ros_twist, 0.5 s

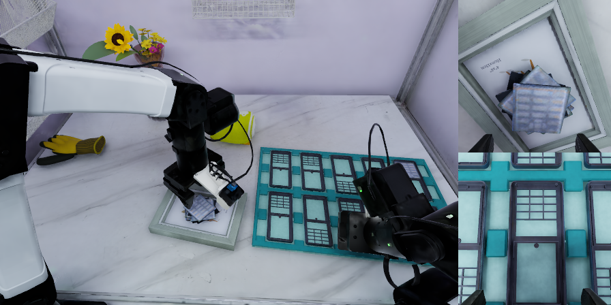R 173 -269 48, 56 -4 -83, -8 -100 -1, 71. L 239 62 76, -1 -2 -100, -79 62 -1, 62. Camera -148 -32 558, 73 5 -68, 5 -100 -2

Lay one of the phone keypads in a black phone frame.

right_twist: {linear: {x: 0.000, y: -0.001, z: 0.000}, angular: {x: 0.00, y: 0.00, z: 0.00}}
right_gripper: {position: 0.070}
left_twist: {linear: {x: 0.000, y: 0.000, z: -0.001}, angular: {x: 0.01, y: 0.01, z: -0.02}}
left_gripper: {position: 0.062}
